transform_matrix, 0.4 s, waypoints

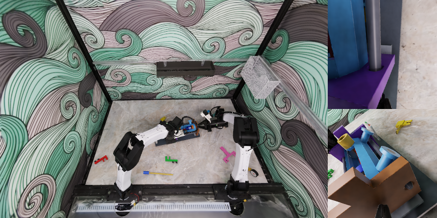R 409 -174 69, 5 93 -35, 86 -22 -46, 0. L 320 34 66, 31 -5 -95, -93 -20 -30, 15. Camera -114 61 905, 64 1 -77, -1 -100 -2
right matrix: 0.508 0.860 0.049 0.409 0.280 -0.219 0.935 -0.174 0.814 -0.461 -0.352 0.069; gripper: 0.000
left matrix: 0.174 -0.933 0.315 0.320 -0.978 -0.201 -0.054 0.034 0.113 -0.299 -0.948 0.066; gripper: 0.015

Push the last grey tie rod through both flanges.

right matrix: 0.513 0.857 0.048 0.409 0.282 -0.221 0.934 -0.174 0.811 -0.466 -0.355 0.069
left matrix: 0.164 -0.936 0.313 0.322 -0.978 -0.195 -0.071 0.028 0.128 -0.294 -0.947 0.067; gripper: 0.000
